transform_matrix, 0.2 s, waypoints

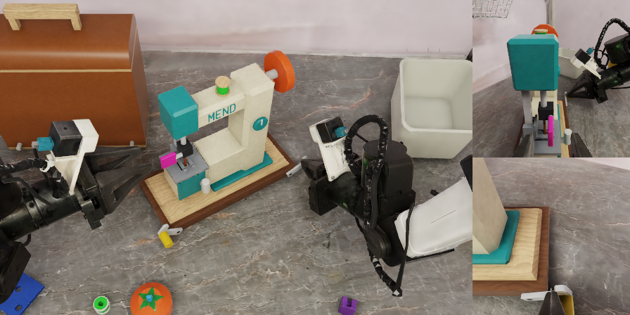R 423 -156 40, 76 48 -44, 52 -85 -2, 0. L 334 111 171, 51 -86 0, -86 -51 0, 28. Camera -29 0 681, 59 -4 -81, -2 -100 4
right matrix: 0.384 0.522 0.761 0.423 0.215 -0.853 0.476 -0.156 0.898 -0.019 -0.440 0.040; gripper: 0.000
left matrix: -0.003 -0.857 0.515 0.334 -0.003 -0.515 -0.857 0.111 1.000 -0.004 -0.002 0.171; gripper: 0.028

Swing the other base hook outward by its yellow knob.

right matrix: 0.409 0.521 0.749 0.409 0.230 -0.853 0.468 -0.164 0.883 -0.019 -0.469 0.039
left matrix: -0.003 -0.857 0.516 0.334 0.003 -0.516 -0.857 0.111 1.000 -0.001 0.004 0.172
